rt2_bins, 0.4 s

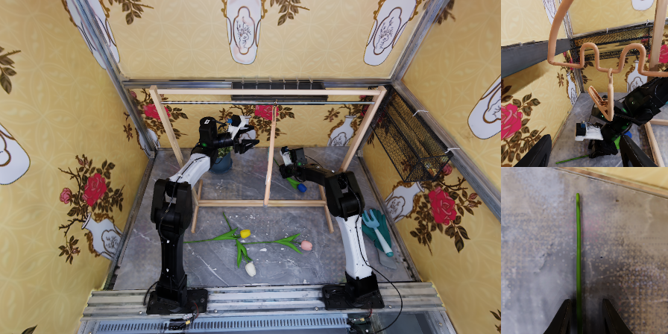R 585 -135 14, 64 25 -73, 36 -93 -1, 29. L 516 31 317, 26 -97 -2, -95 -25 -17, 66. Camera -129 62 894, 64 -2 -77, -2 -100 1

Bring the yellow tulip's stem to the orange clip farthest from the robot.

0 128 127 146 128 129 128 172 128 128 128 128 128 128 71
